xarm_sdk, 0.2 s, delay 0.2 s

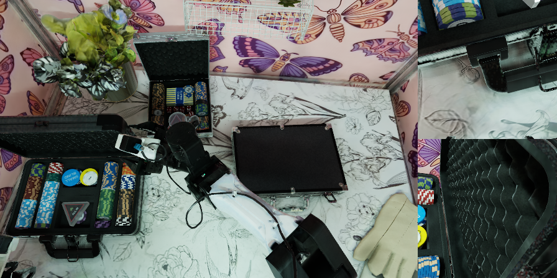R 385 205 181, 26 94 -22, 93 -17 33, 78. L 85 416 92, 47 -6 -88, -13 -99 0, 45. Camera 141 -17 775, 42 5 -91, 10 -100 -1
right.set_servo_cartesian([385.2, 205.2, 181.3, 123.5, -66.3, 133.6])
right.set_gripper_position(700)
left.set_servo_cartesian([84.6, 415.7, 91.8, -179.9, -28.1, -7.8])
left.set_gripper_position(404)

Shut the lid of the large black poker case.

right.set_servo_cartesian([317.9, 213.2, 194.5, 105.4, -46.1, 164.9])
right.set_gripper_position(684)
left.set_servo_cartesian([84.8, 415.5, 91.8, -179.9, -28.1, -7.9])
left.set_gripper_position(393)
